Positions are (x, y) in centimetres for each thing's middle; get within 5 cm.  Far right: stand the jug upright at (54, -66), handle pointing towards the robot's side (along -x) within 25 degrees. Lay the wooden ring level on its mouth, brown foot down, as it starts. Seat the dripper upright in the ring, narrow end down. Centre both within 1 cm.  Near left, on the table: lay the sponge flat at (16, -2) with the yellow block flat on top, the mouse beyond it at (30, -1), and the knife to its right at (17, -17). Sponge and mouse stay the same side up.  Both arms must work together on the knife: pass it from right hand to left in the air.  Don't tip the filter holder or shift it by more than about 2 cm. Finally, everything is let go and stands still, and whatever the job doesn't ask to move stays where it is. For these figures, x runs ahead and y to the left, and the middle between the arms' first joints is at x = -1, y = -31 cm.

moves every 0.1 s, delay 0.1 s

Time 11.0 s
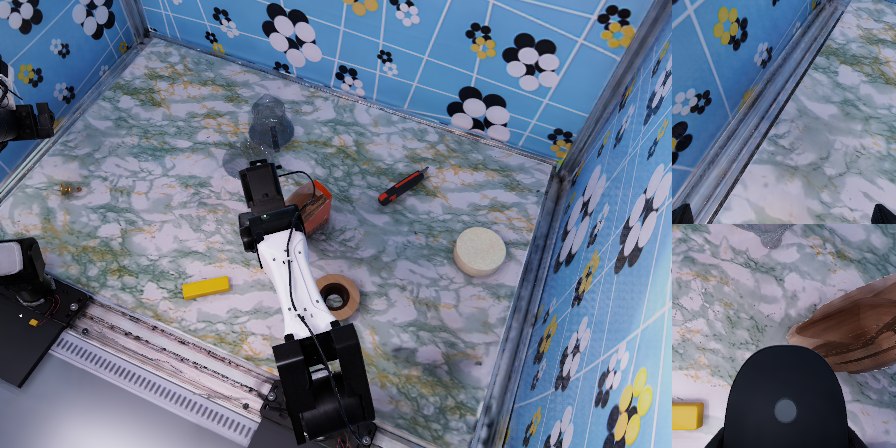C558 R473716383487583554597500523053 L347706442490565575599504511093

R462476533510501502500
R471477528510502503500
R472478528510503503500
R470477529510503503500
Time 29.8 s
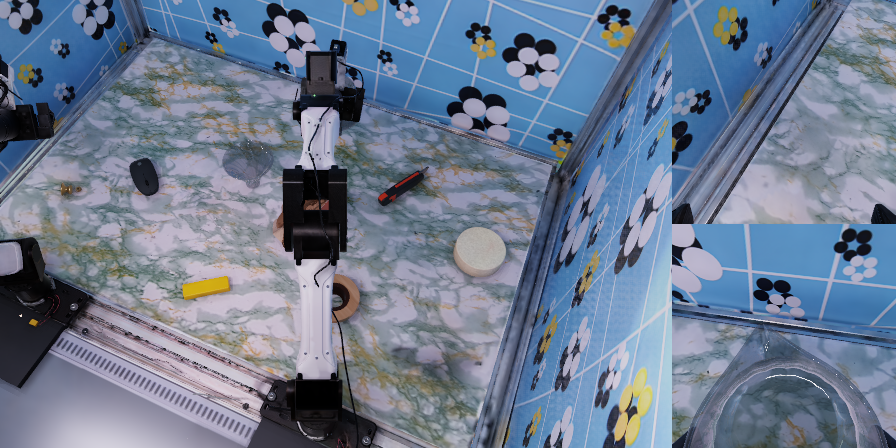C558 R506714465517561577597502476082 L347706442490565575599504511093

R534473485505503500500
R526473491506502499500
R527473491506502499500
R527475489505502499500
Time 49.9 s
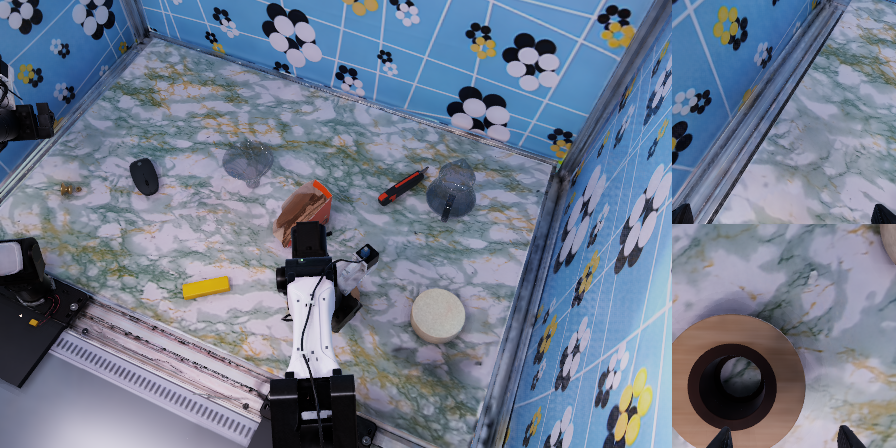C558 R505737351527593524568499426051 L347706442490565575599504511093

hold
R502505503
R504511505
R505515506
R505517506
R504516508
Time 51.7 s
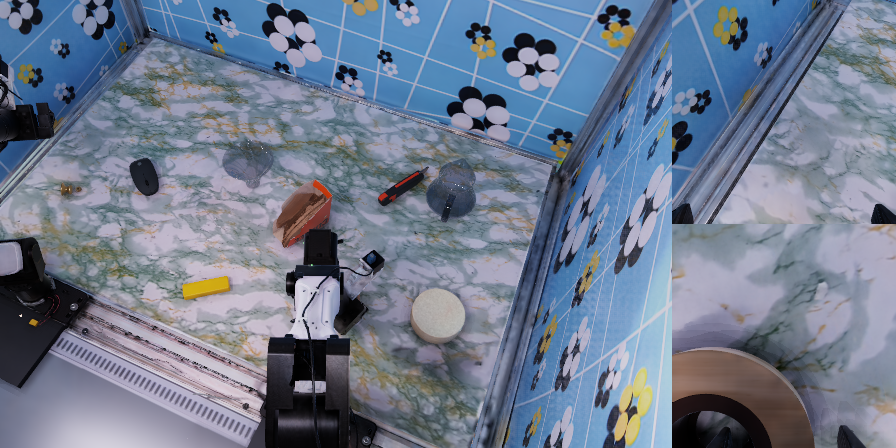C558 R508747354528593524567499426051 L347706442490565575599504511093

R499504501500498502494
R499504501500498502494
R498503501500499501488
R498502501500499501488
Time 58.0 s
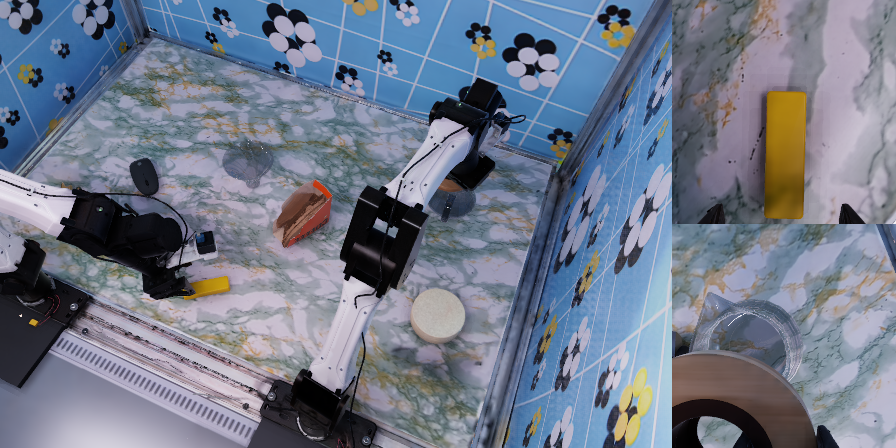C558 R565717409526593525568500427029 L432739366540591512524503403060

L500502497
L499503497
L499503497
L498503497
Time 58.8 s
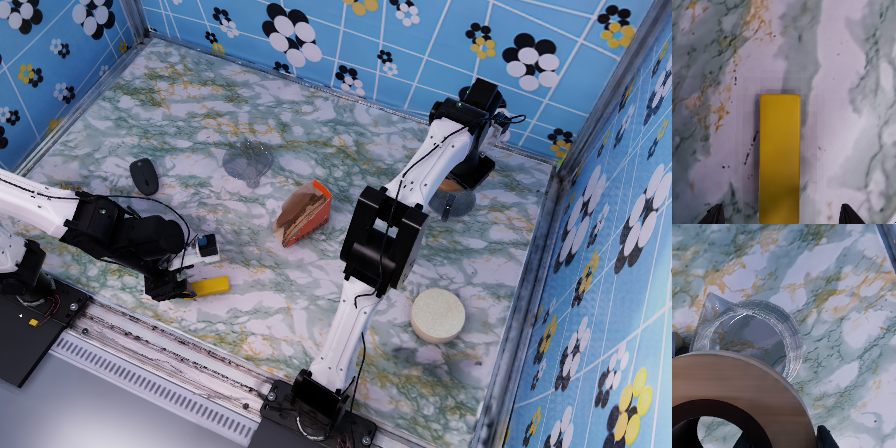C558 R565717409526593525568500427029 L433740365539591511522503403060

hold
hold
R506503505
R512507511
R516512514
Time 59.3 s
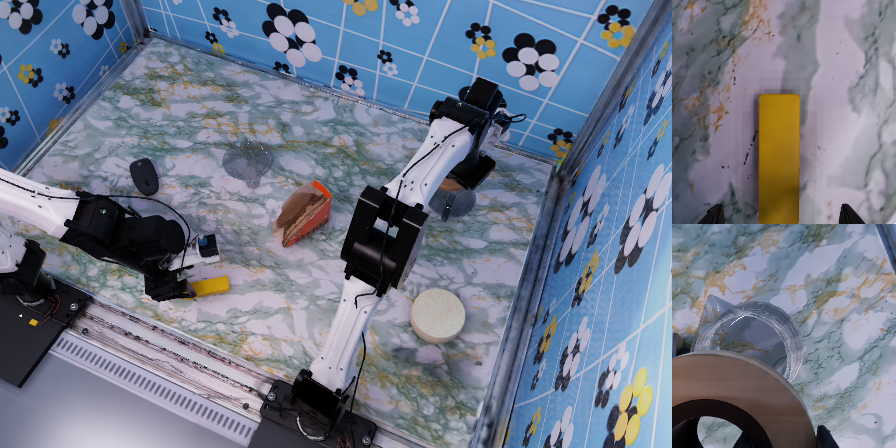C558 R566717411526593525568501427029 L433739365539591511522503402060

R515516512
R510512506
R505511503
R502509501
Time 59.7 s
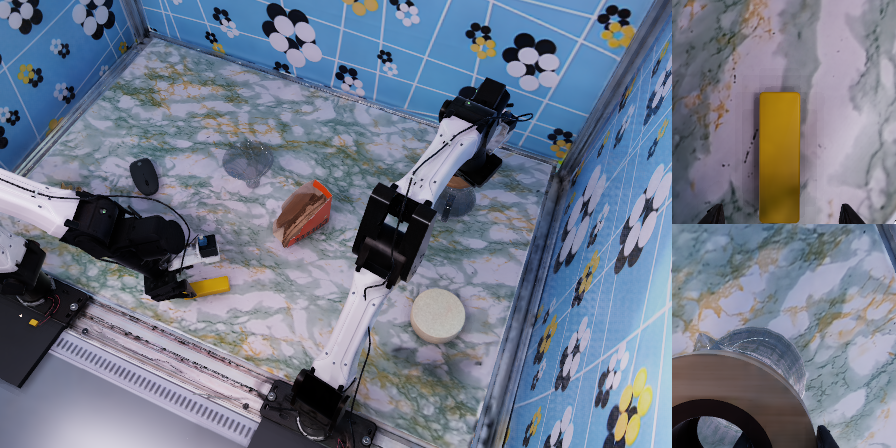C558 R570722415526593525568500426029 L432740365539591511522503402060

R502510501
R502512501
R501514500
R501514500
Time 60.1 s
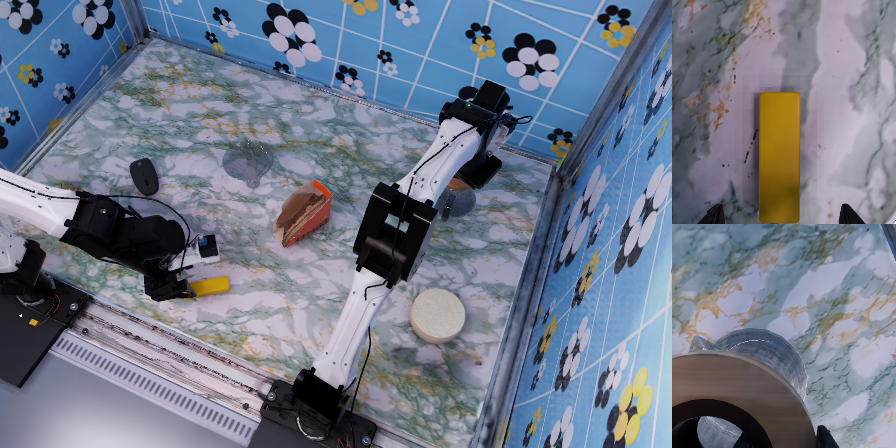C558 R571724415526593524568500426029 L432740365539591511522503402060

R501510500
R501508500
R502506500
R501505500
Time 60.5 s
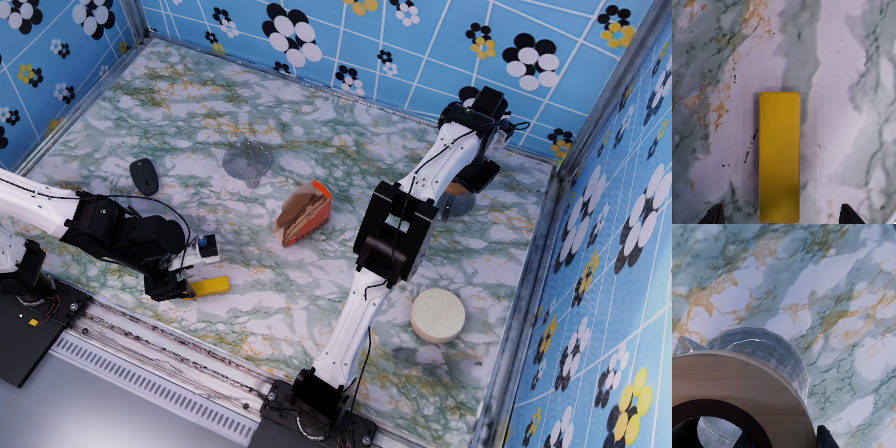C558 R571727415526594524568500426029 L432740365539591511522503402060

hold
R499501498
R499501498
R499501498
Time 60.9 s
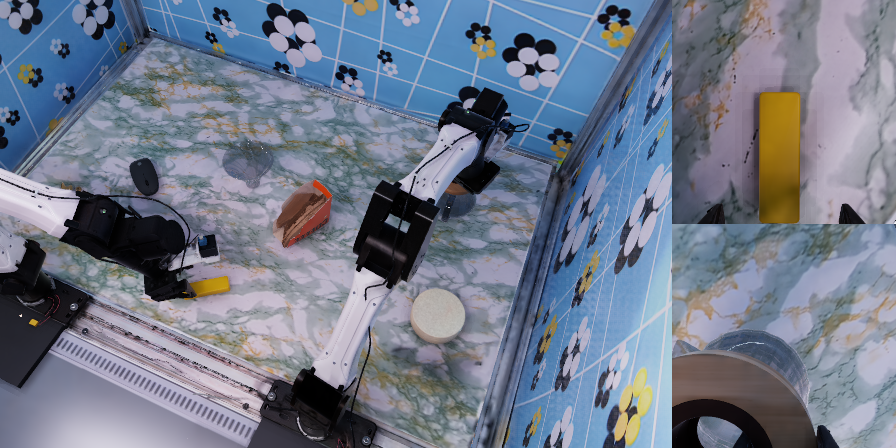C558 R571728415526593525568500426029 L432740365539591511522503402060

R499501498
R499502498
R499502498
R499501497
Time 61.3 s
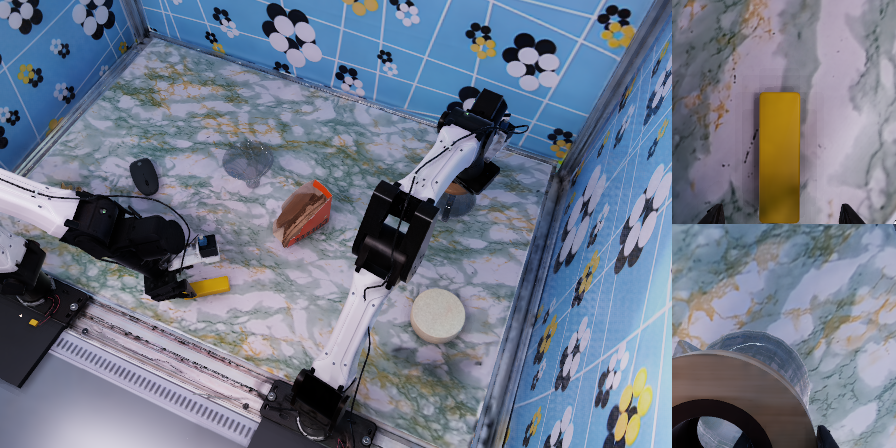C558 R571728415527593526568501427029 L432740365539591511522503402060

R499502497
R499502498
R499502498
R499502498
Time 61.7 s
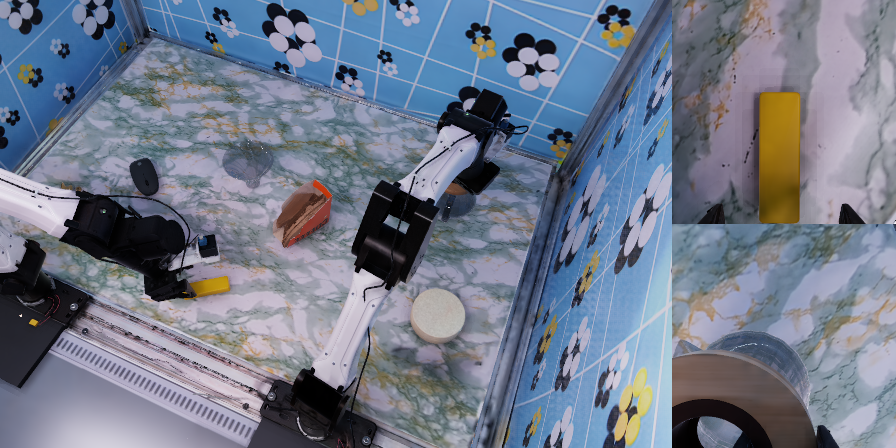C558 R571728415527593526568501427029 L432740365539591511522503402060

R499502498499500500519
R499502498499500500519
R500500498499500500512
R502496501
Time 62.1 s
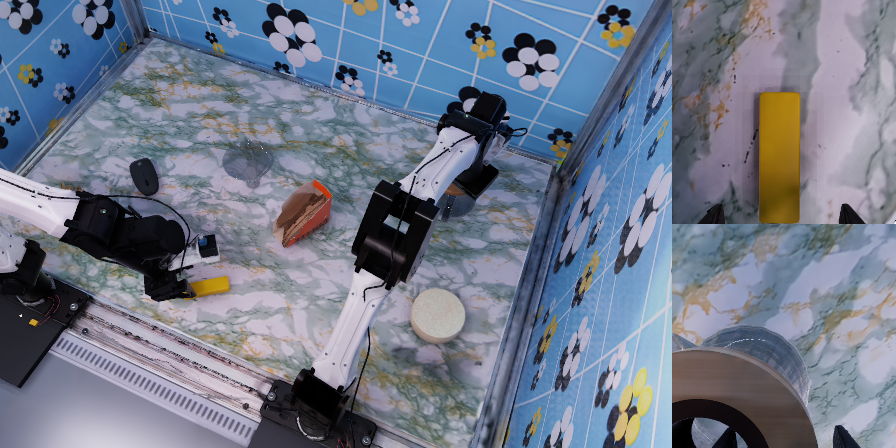C558 R570729414526594524568500427047 L432740365539591511522503402060

R502495501
R502495502
R501488501 L503508502
R501481501 L506516504
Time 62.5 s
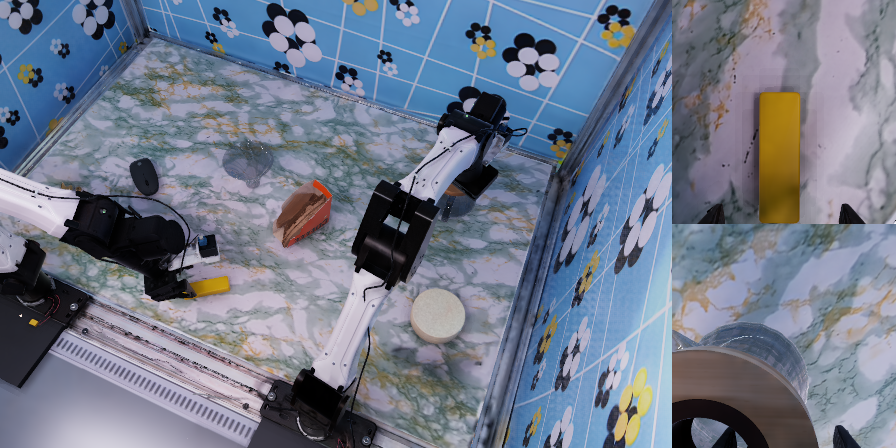C558 R570729414525594524568500427047 L432740365539592511522503402060

R500476500 L509522504
R499474499 L511524504
R497473495 L510524504
R496473492501500499500 L508524504
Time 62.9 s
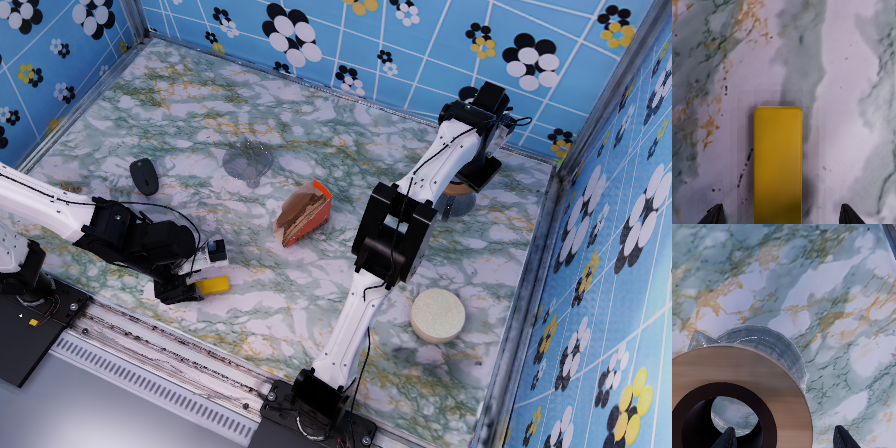C558 R570722414526593525568501427047 L436745366538592511522503403060

R495474486501497499500 L504517503
R494469481502493499500 L501510502
R493475471501487500500 L499505501
R491486464499481501500 L497505501
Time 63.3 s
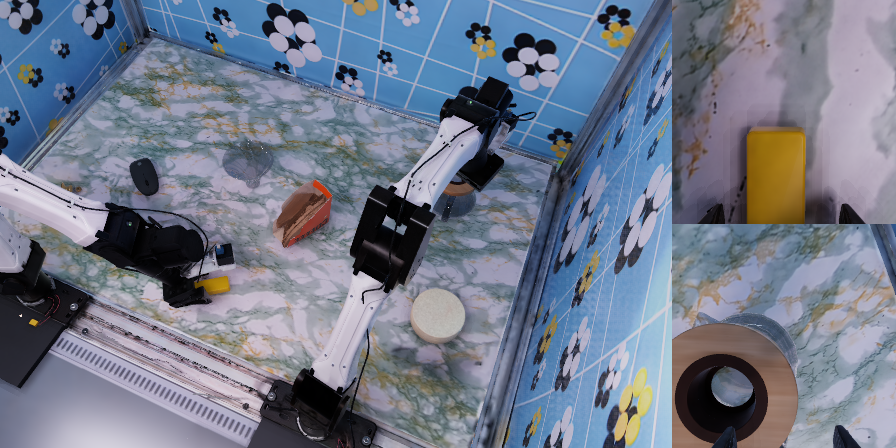C558 R569716410525594525571500429047 L438749366539591511522503402060

R490500461497477502505 L496505501
R491506464498475502505 L497503501
R493503479501480501500 L498501500
R492501480501479500505 L499500500500500500494
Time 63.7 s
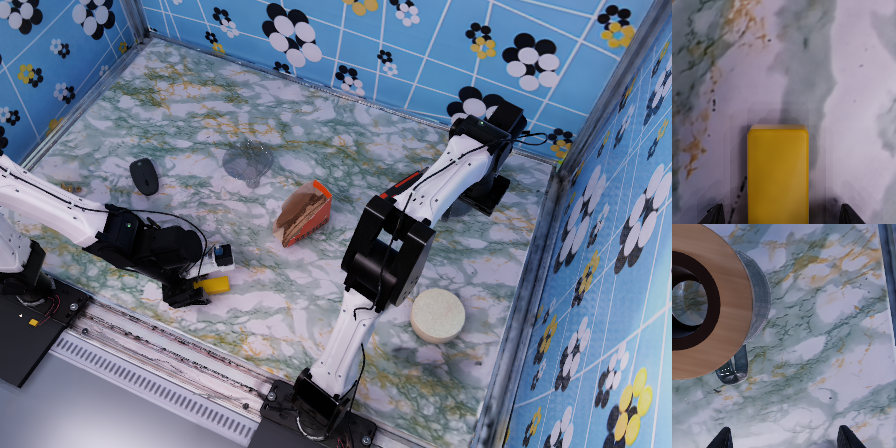C558 R567718393516596521583499445051 L437750367539591511522503402060

R491500478501477500500 L499500500500500500494
R492499481501481500500 L499500500500500500488
R493500476501481501500 L499500500500500500488
R491502472500478501500 L500499500500500500488
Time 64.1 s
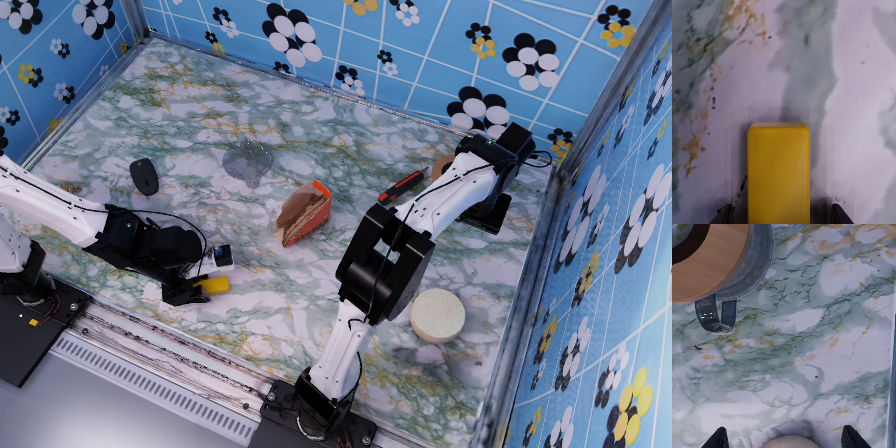C558 R567719386511597521591499458055 L437751367539591511522503402047

R489502477500482501500 L500499500500500500488
R489502474499480501507 L500499500500500500488
R488503471499478501507 L500499500500500500488
R488504476499482502500 L500499500500500500488
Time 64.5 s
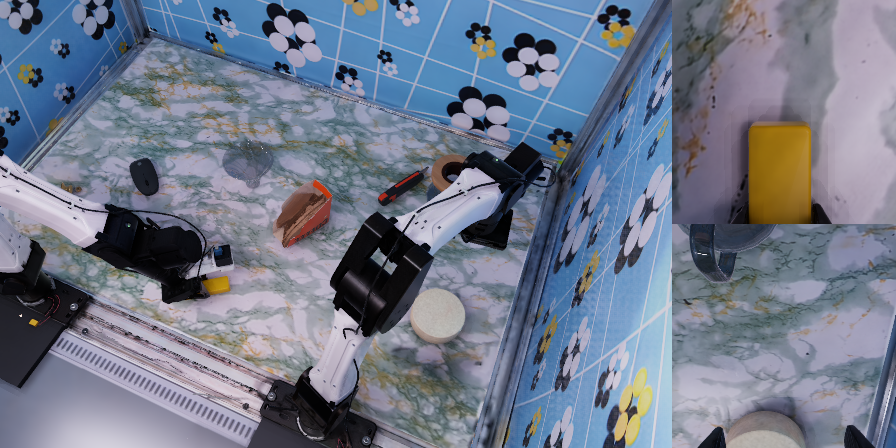C558 R566720378507598520597498474060 L437751367539591511522503402030

R488505471498481502500 L500499500500500500488
R486506469498478502500 L500499500500500500494
R486506474498482502500 L500499500500500500494
R486506470497481502508 L500499500500500500494
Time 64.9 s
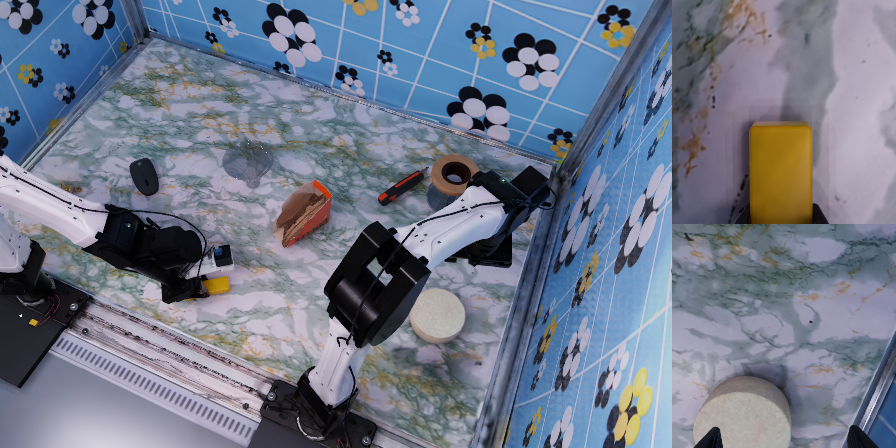C558 R565723368503598517600498491062 L437751367539591511522503402029

R485507468497478502508 L500499500500500500504
R486507473497482502500
R487507469497481502500
R486508466497478501500
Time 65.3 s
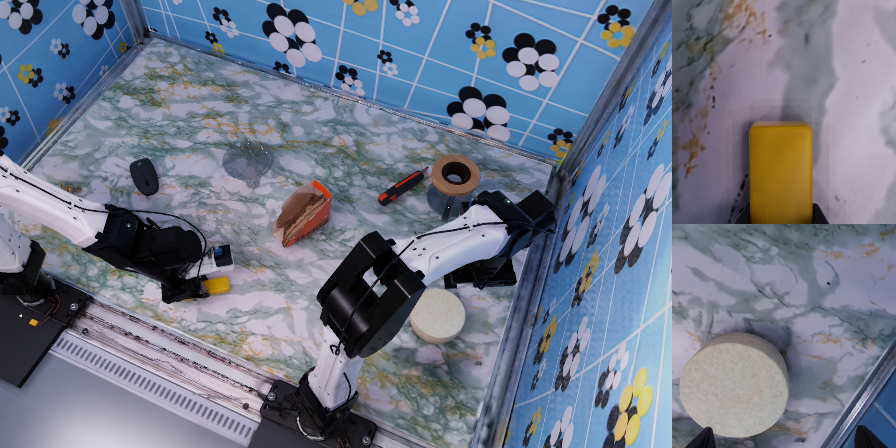C558 R563724359501599514600498508069 L437751367539591511522503402029

R486508471497482501500
R487509468496481501508
R487510470496480501508
R488512470495482502500
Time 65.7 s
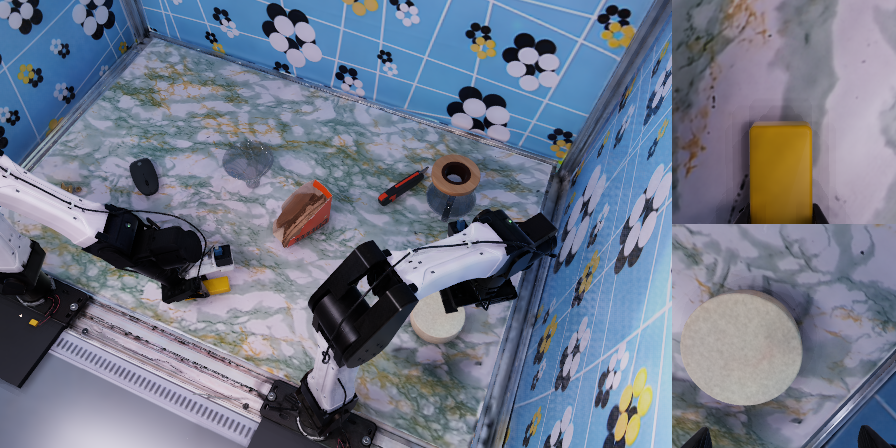C558 R561726350499599511597498525074 L437751367539591511522503402029

R490513473496483501500
R490513479496484500500
R490513481497486500500
R492510485497489500500
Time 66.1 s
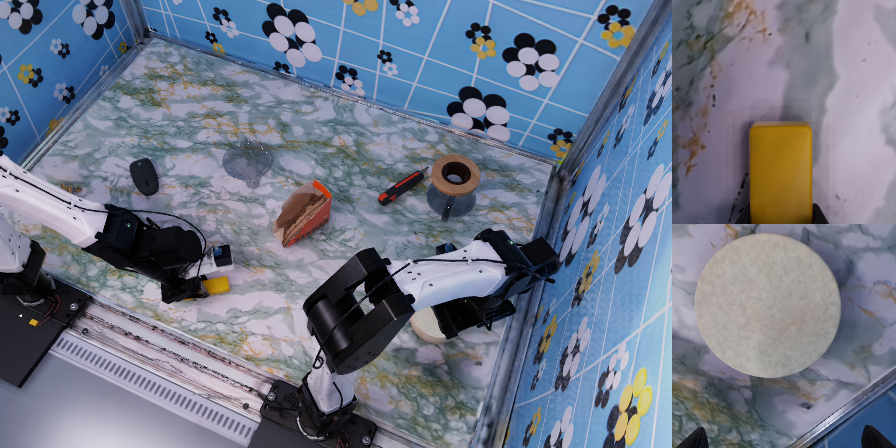C558 R559730342497600507592500539076 L437751367539592511521503402029

R494510490498492500500
R494511493499495501500
R493512495499497501500
R494512496
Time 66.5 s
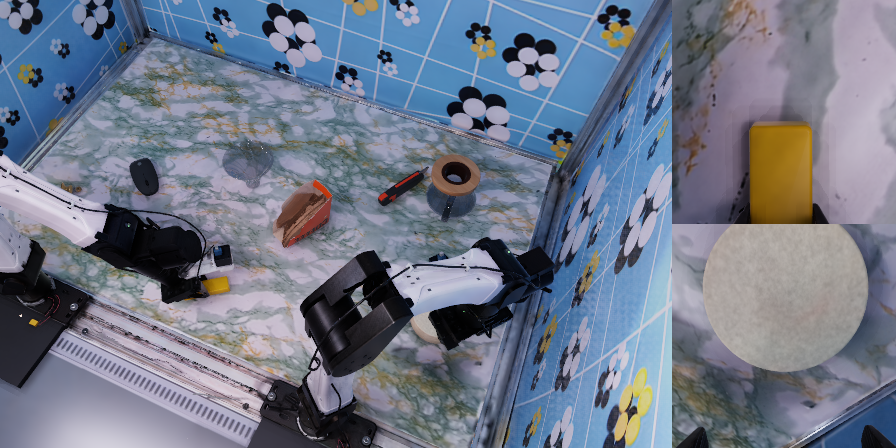C558 R559732340498600506589499546076 L437751367539592511521503402029

R494512496
R494512497
R493509496
R493507497
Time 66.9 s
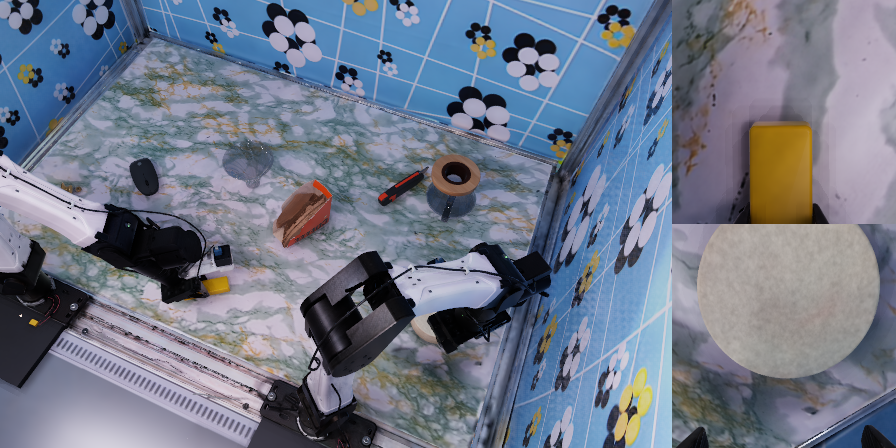C558 R559735339499600506588499547076 L437751367539592511521503402029

R493505497
R493505497
R492505496499500503500
R492505496499500503500
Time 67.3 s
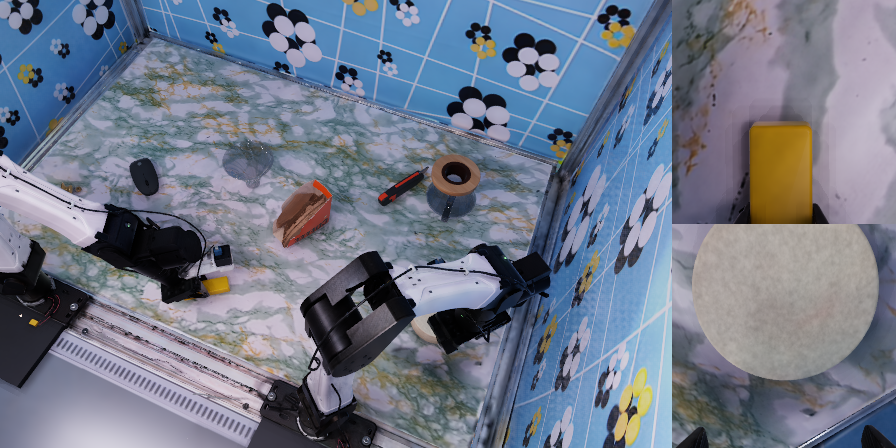C558 R559736339499600506588498547076 L437751367539592511521503402029

R493503497
R496501498
R497500499
R497500499
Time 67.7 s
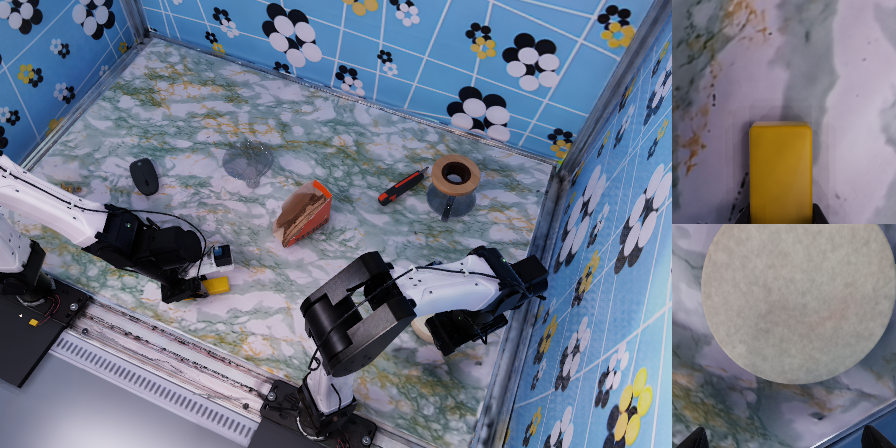C558 R558736339498600505588500547076 L437751367539592511521503402029

R497500499
R498500499
R498499500
hold
hold
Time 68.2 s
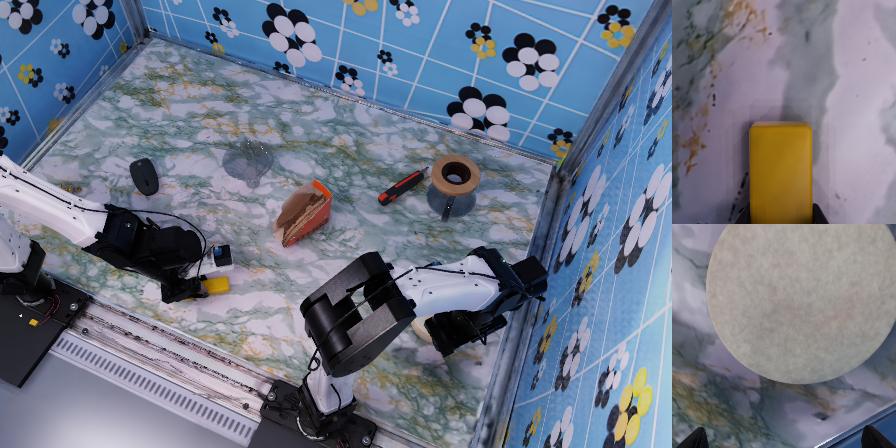C558 R557737338497600505588500547076 L437751367539592511521503402029

hold
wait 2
R504503504500496500500 L501490500500500499500
R508505507500492500500 L502481500500500498500
R510509509500487500500 L499472502500500497500
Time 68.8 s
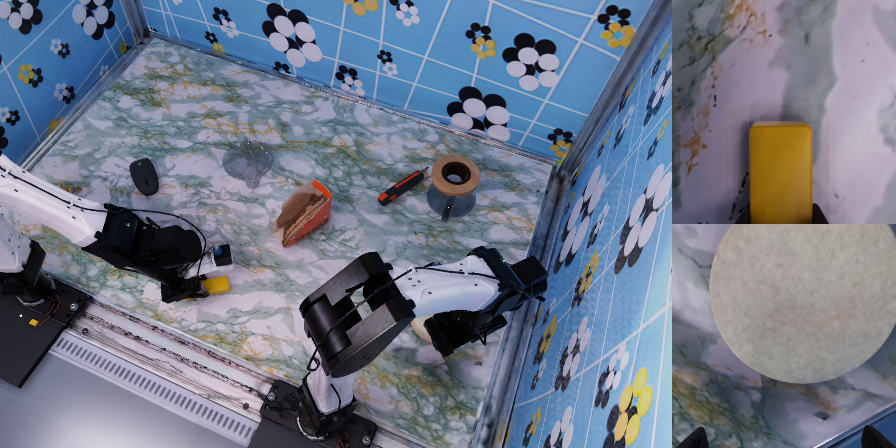C558 R557736338497600505588501548076 L437749367539591511521503402029

R514512511500485500500 L494470504500499497500
R514516511501488499500 L481477509500496499500
R514519512501492498500 L471483513500494501500
R511522511501495498500 L461491517500492503500
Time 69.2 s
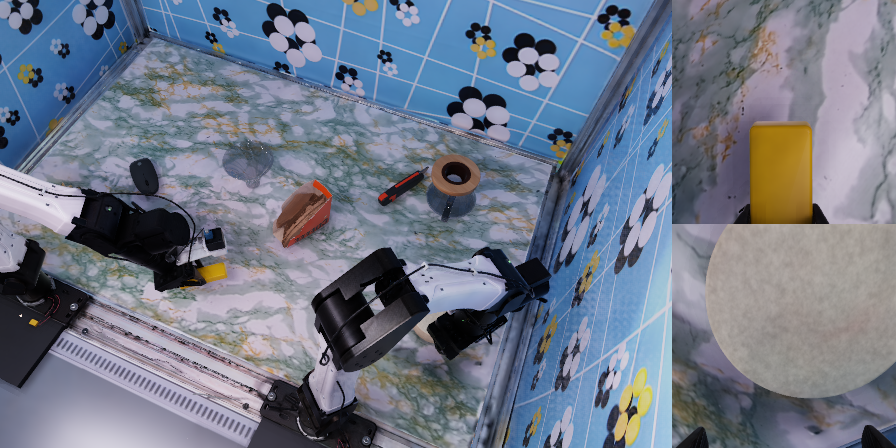C558 R559740339494600504582503556076 L437738369546588512524501403029

R507526510501497498500 L453499519500491505500
R504523507 L458508515500493507500
R500519510 L458509514499493507500
R499514514 L457508515499492506500
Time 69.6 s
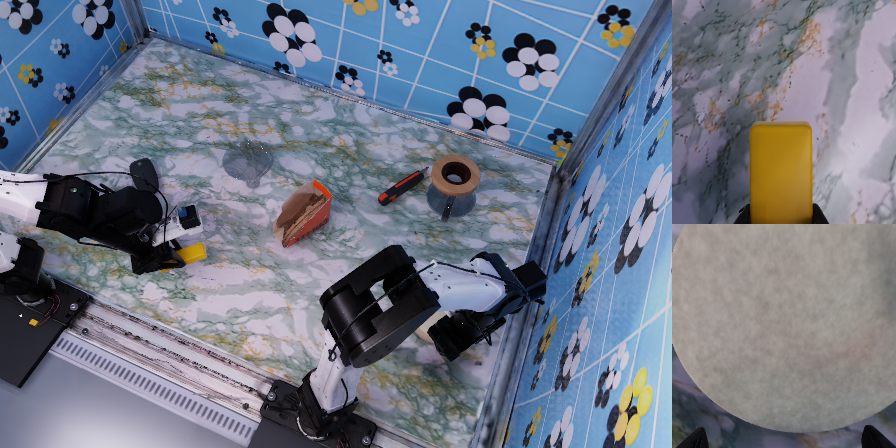C558 R560745341495600504581501559076 L427732375546587516531500405029

R498512513 L462509512499494506500
R495508512501497500500 L461507513499494506500
R492505512501494500500 L459508513499494507500
R492504510501494500500 L463510511499495507500
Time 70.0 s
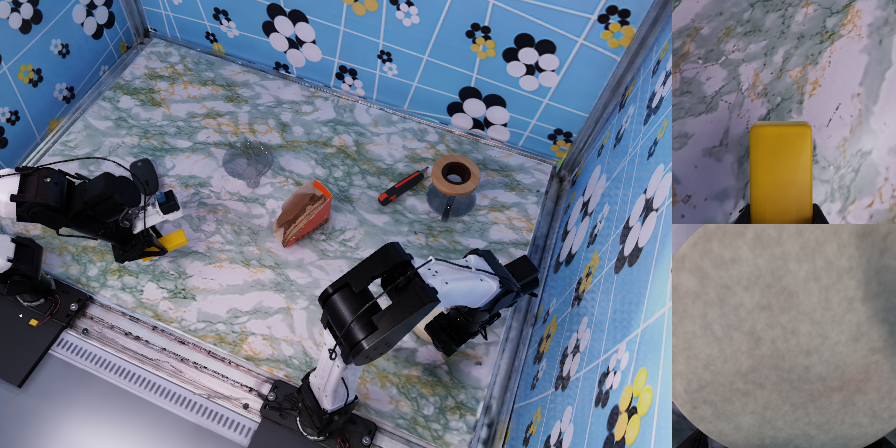C558 R558747344496600504579500562076 L416729381545587520541500409029

R482502513501489499500 L461510510499496508500
R475499514502485498500 L459511511498496509500
R477497513502486497500 L463513509498496508500
R474498511502488497500 L464513507498497508500
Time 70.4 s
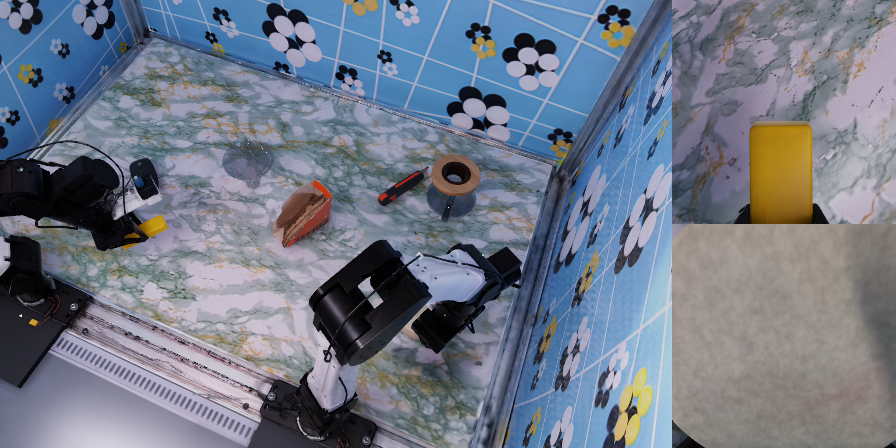C558 R551747346495600504572501570076 L407727387542587525548501413029

R470500510502490498500 L466514505497498508500
R468502508501491499500 L468514506496498508500
R466502509502493500500 L470513504496498507500
R465503508502495501500 L473513502496500507500
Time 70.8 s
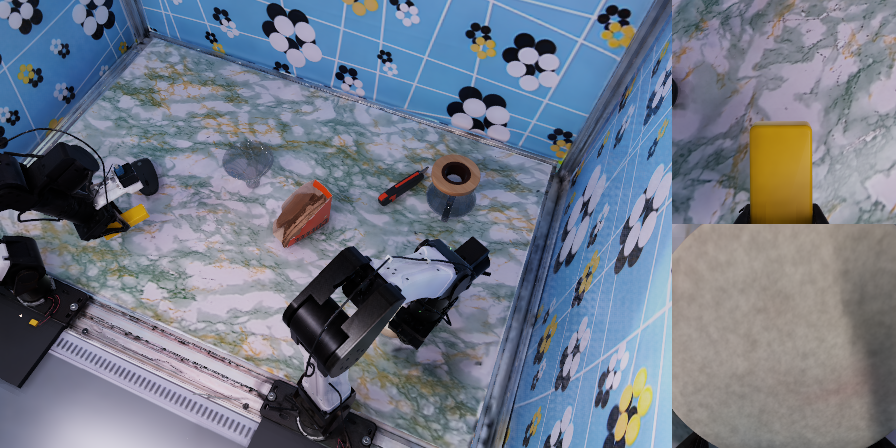C558 R540746349496600504562500578076 L398727391538588528555503416029

R464504507502497502500 L475512501496500506500
R462504508503496505500 L476512501496500506500
R461504509504495508500 L478511501496501505500
R462504509505495509500 L481511501496501504500
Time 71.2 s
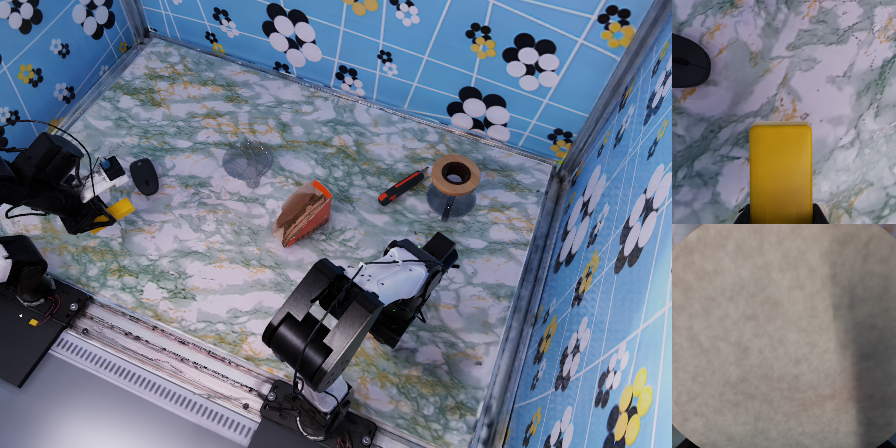C558 R528747350493600505555500583076 L390727395534589530559504419029

R459503510506493512500 L481510501496501503500
R456501512508490514500 L480509502496501502500
R465500511507492512500 L485509500496502502500
R463499511507492512500 L487508499496502502500
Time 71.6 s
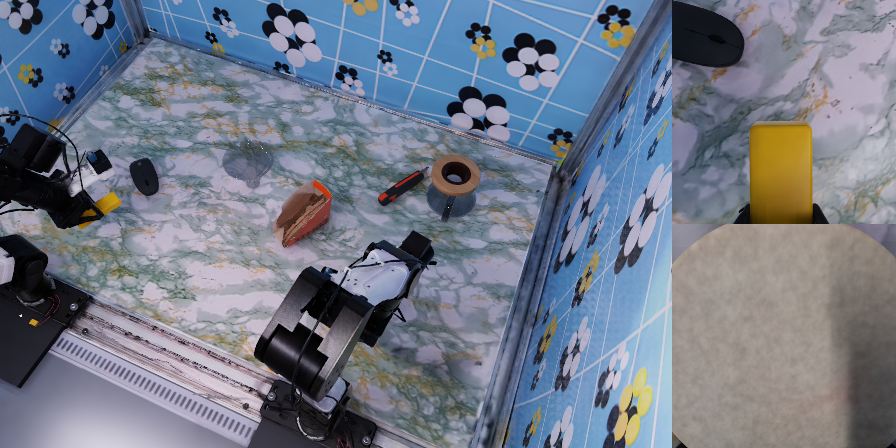C558 R514748352480598509546501589076 L382727399531590532565505424029

R459499512507491513500 L489508499496503501500
R461499512507492512500 L488507500496502501500
R459499513506495511500 L488507502496501500500
R458499514505498509500 L489506502496502500500
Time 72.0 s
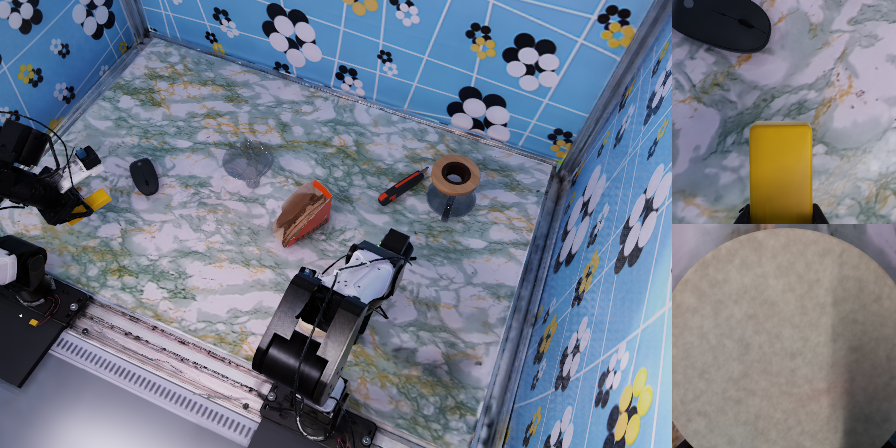C558 R503748354470595511536501593076 L377727400529590532566506425029

R458499514504500508500 L490506502496502500500
R458500515502502506500 L489505503497502499500
R458500517502504505500 L489504505497502499500
R460500517502504504500 L489504505498502498500
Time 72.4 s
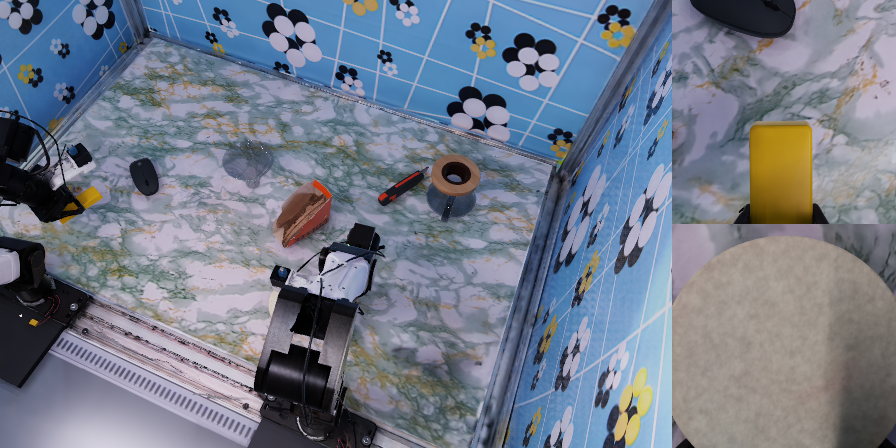C558 R489748356465593510530501595076 L371728403526591532570505428029

R461499519502506504500 L489503506498502498500
R460499522502508503500 L488503508498501498500
R463499522501508503500 L489503508498501498500
R463499524501509502500 L486504510499501498500
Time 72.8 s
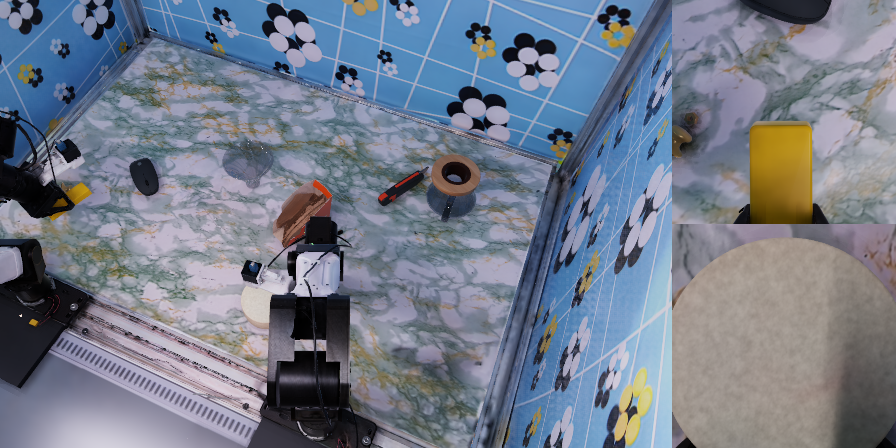C558 R477748359463592510529501596076 L366729405525591532572505431029

R464500527501510501500 L483504512500500497500
R467498530503509501500 L484503513
R466496534504510501500 L482503517501500497500
R463496535504510501500 L479504519502499497500
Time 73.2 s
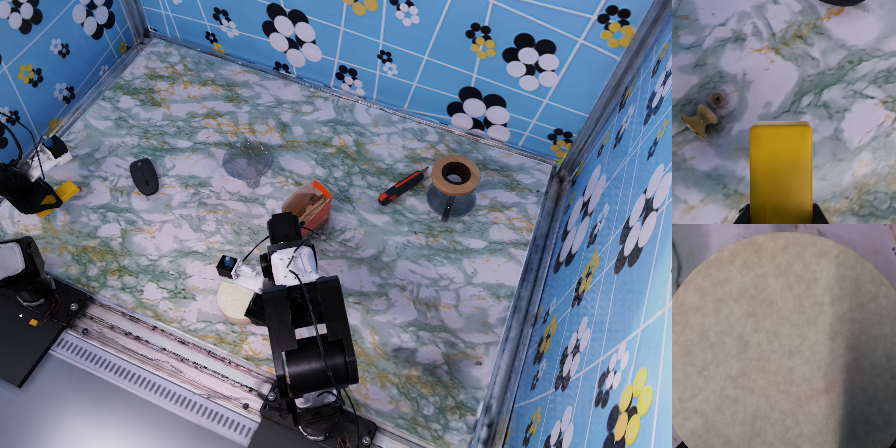C558 R466749361463593509532504595076 L359730407523592531576503435029

R465496532505509501500 L480504518502499498500
R463495533505508501500 L480505518503499498500
R462495534505508501500 L481505519503499498500
R468495532505507501500 L486505515502499497500
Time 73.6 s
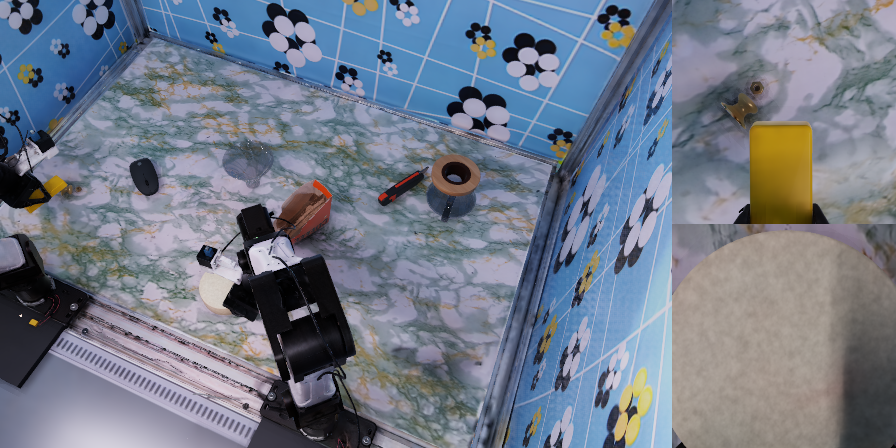C558 R456749365464593510536504593076 L351732412521592532579503439029

R467496531505506502500 L490504514502500497500
R466496530505506502500 L492503512502500497500
R460497532505504502500 L496503510502501497500
R458496532505504502500 L500503507501501497500
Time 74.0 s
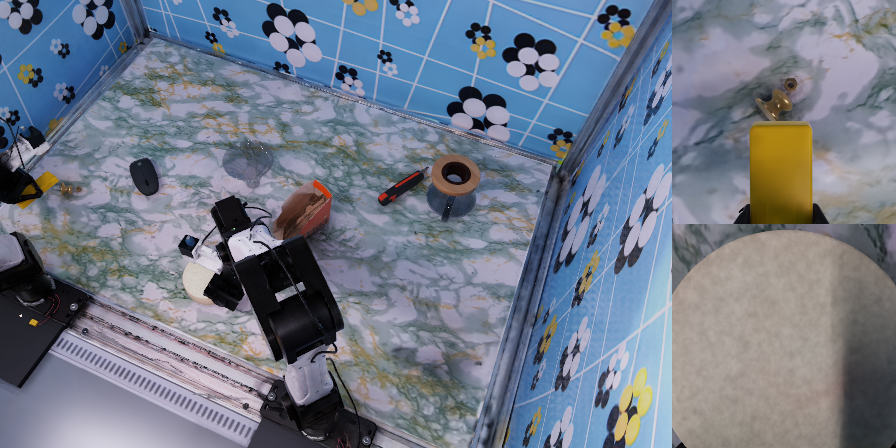C558 R446749371465593511538503593076 L345733416520592533581504442029

R461496531505504503500 L504502504501502496500
R462496530505504503500 L505502503501501496500
R464496528504504503500 L505502503500501496500
R463497527504503502500 L505502502500501496500
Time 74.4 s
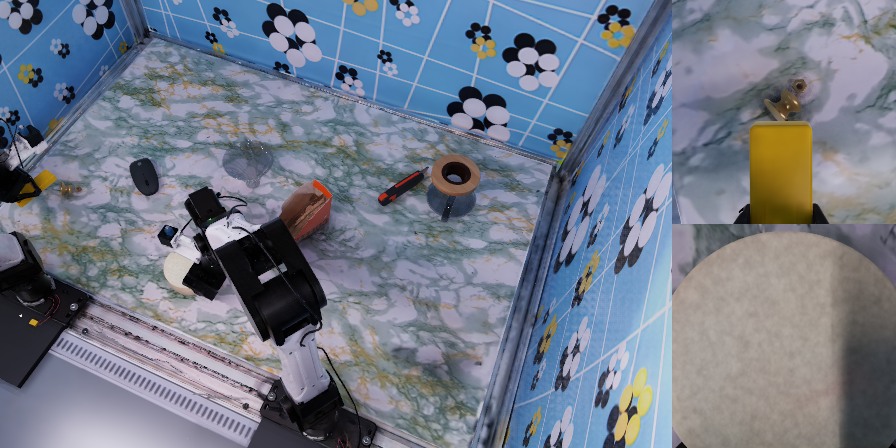C558 R436749377465593512538503592076 L345733416520592534581504441029

R464497526504503502500 L504502502500501496500
R466498523503502502500 L503501501
R468499521503502502500
R469499520503502501500
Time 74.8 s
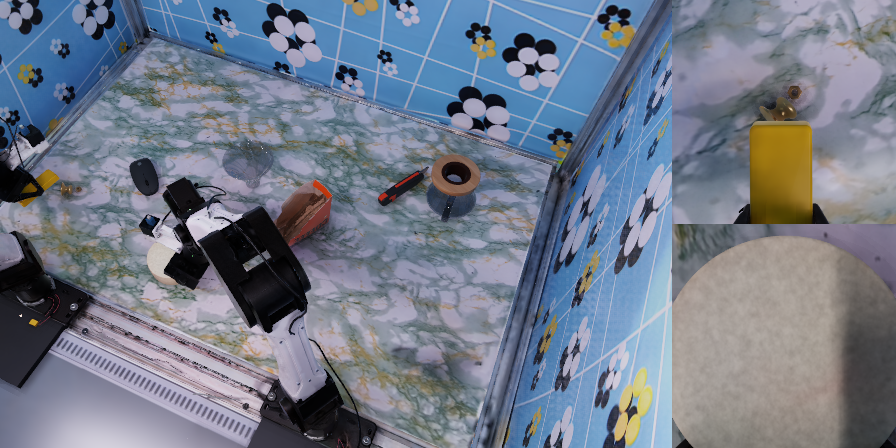C558 R428748381464593513538502592076 L346734417523591534580502441029

R469500519503502501500
R469500519502503501500
R470500519502503502500
R470500519502503502500
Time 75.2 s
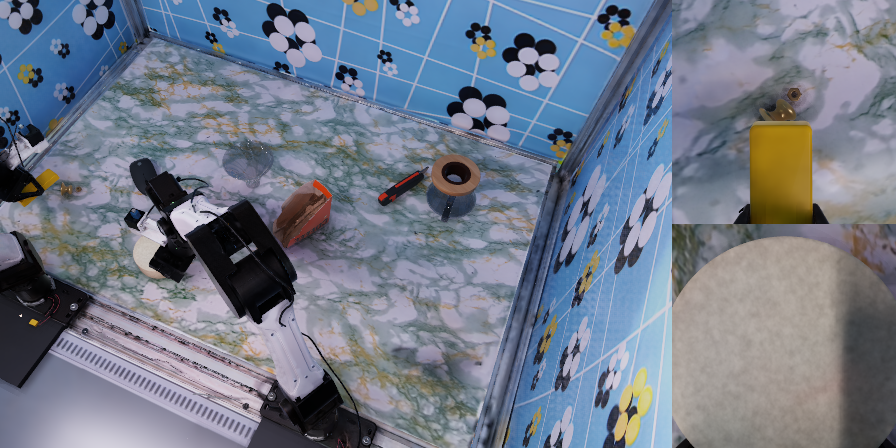C558 R420748385465593513538502592076 L346734417524591534580502440029

R470500518502502501500
R469500518502502501500
R469501517502502501500
R470501516502502501500
